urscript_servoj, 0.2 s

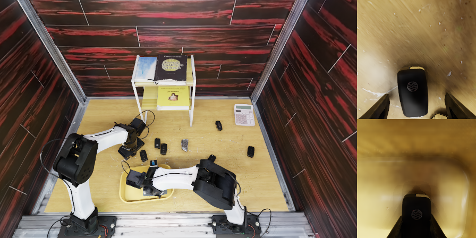R joints 72 114 74 -45 13 67, 150 40 20, 25 1 -97, 8 -100 1, 33. L joints -25 111 71 -44 -12 -73, 345 183 18, 17 15 -97, 74 -67 3, 71. Camera -121 -53 891, 62 -1 -79, -1 -100 1
servoj([1.2546, 1.9841, 1.2966, -0.7930, 0.2343, 1.1685]) # right
rq_move(161) # right
servoj([-0.4394, 1.9358, 1.2320, -0.7610, -0.2080, -1.2725]) # left
rq_move(55) # left

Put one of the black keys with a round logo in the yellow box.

servoj([1.2538, 1.9807, 1.3031, -0.7951, 0.2345, 1.1674]) # right
rq_move(198) # right
servoj([-0.4313, 1.9416, 1.2306, -0.7673, -0.2440, -1.2953]) # left
rq_move(52) # left
